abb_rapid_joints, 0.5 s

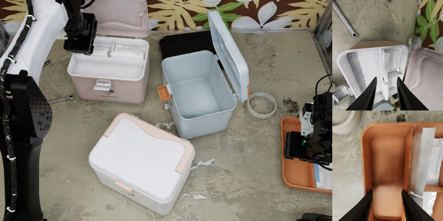R joints -13 75 35 -34 0 0, 238 -353 35, 25 -6 -97, -21 -98 1, 61. L joints -11 131 134 -71 -1 -94, 515 210 174, 35 -4 -93, 93 -12 36, 42. Camera -98 16 789, 54 -2 -84, -3 -100 0
T_ROB_R: MoveAbsJ [-13.4,75.2,34.7,-34.0,-0.4,-0.3], vmax, fine, tool0;
T_ROB_R: g_MoveTo 60.5;
T_ROB_L: MoveAbsJ [-10.8,130.9,133.8,-70.7,-0.6,-94.0], vmax, fine, tool0;
T_ROB_L: g_MoveTo 42.5;

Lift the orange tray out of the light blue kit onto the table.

T_ROB_R: MoveAbsJ [-13.9,76.0,33.4,-30.9,-1.5,-0.5], vmax, fine, tool0;
T_ROB_R: g_MoveTo 96.2;
T_ROB_L: g_MoveTo 42.3;
